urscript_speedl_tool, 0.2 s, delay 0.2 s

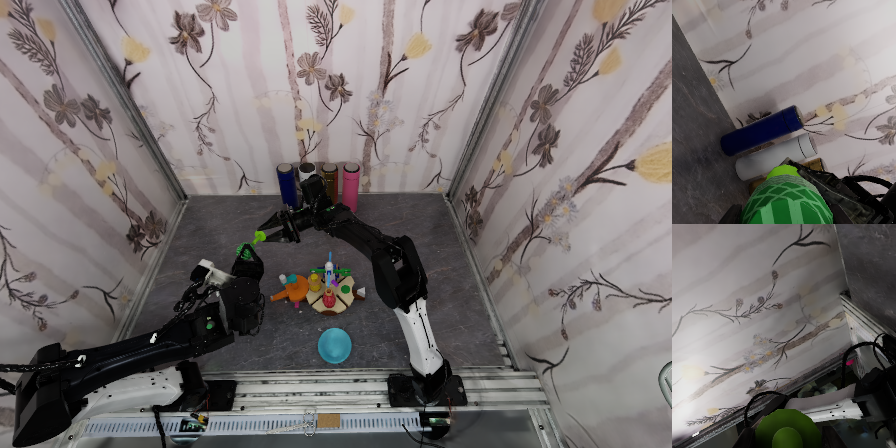R -198 633 494, -93 19 -30, 30 87 -38, 33. L -231 610 409, -22 6 97, 43 -89 15, 43. Camera 877, 0 77 64, 100 0 0

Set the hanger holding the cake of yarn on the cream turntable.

speedl(in_tool([0.000, 0.000, 0.000, 0.00, 0.00, 0.00]), a=5) # right
rq_move(255) # right
speedl(in_tool([-0.011, 0.000, 0.018, 0.00, 0.00, 0.00]), a=5) # left
rq_move(153) # left
